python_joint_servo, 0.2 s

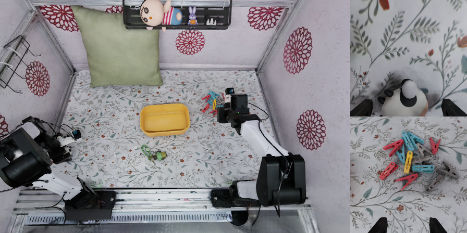R joints 2 80 47 -18 -2 0, 365 -283 124, 65 5 -76, 6 -100 -2, 46. L joints 40 98 54 -48 5 96, 212 465 21, 4 -9 -100, -83 -56 2, 80. Camera -108 -36 890, 51 -2 -86, -1 -100 1
right.servo_j([0.041, 1.391, 0.824, -0.317, -0.032, 0.007])
right.gripper.move(0.046)
left.servo_j([0.698, 1.710, 0.937, -0.840, 0.085, 1.671])
left.gripper.move(0.080)

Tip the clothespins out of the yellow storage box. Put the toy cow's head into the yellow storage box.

right.servo_j([0.038, 1.371, 0.831, -0.296, -0.020, 0.004])
left.servo_j([0.698, 1.710, 0.937, -0.840, 0.084, 1.671])
